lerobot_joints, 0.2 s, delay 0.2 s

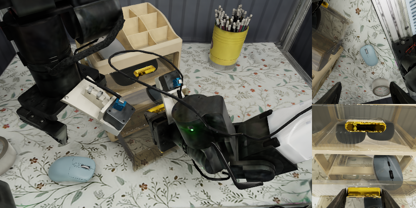R joints 74 82 29 28 44 16, 207 6 135, 84 44 -32, 47 -88 2, 50. L joints -54 73 78 -92 -3 65, 122 156 206, 6 0 -100, -88 48 -5, 71. Camera -133 30 497, 71 -3 -70, -4 -100 1
{"right_j1.pos": 73.7, "right_j2.pos": 81.8, "right_j3.pos": 29.4, "right_j4.pos": 27.6, "right_j5.pos": 43.8, "right_j6.pos": 16.2, "right_grip.pos": 57, "left_j1.pos": -53.6, "left_j2.pos": 73.2, "left_j3.pos": 77.5, "left_j4.pos": -92.3, "left_j5.pos": -3.0, "left_j6.pos": 65.2, "left_grip.pos": 81}

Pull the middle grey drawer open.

{"right_j1.pos": 83.5, "right_j2.pos": 72.9, "right_j3.pos": 24.0, "right_j4.pos": 16.9, "right_j5.pos": 55.1, "right_j6.pos": 24.7, "right_grip.pos": 52, "left_j1.pos": -53.6, "left_j2.pos": 73.2, "left_j3.pos": 77.5, "left_j4.pos": -92.3, "left_j5.pos": -3.0, "left_j6.pos": 65.2, "left_grip.pos": 80}
